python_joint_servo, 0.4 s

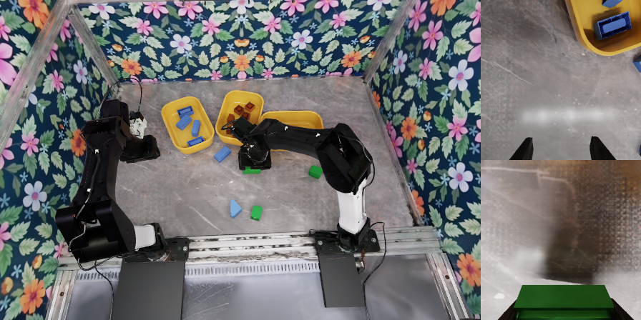R joints 47 114 81 -49 -2 45, 273 -14 44, 6 12 -99, 3 -99 -12, 63. L joints 10 75 65 -65 12 4, 270 316 170, 28 -15 -95, 5 -99 16, 45. Camera -156 36 896, 48 -1 -88, -4 -100 -1
right.servo_j([0.818, 1.995, 1.419, -0.850, -0.033, 0.786])
right.gripper.move(0.063)
left.servo_j([0.181, 1.301, 1.134, -1.129, 0.206, 0.064])
left.gripper.move(0.045)

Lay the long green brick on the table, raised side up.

right.servo_j([0.823, 2.069, 1.451, -0.945, -0.010, 0.816])
right.gripper.move(0.022)
left.servo_j([0.166, 1.256, 1.085, -1.120, 0.060, 0.132])
left.gripper.move(0.046)
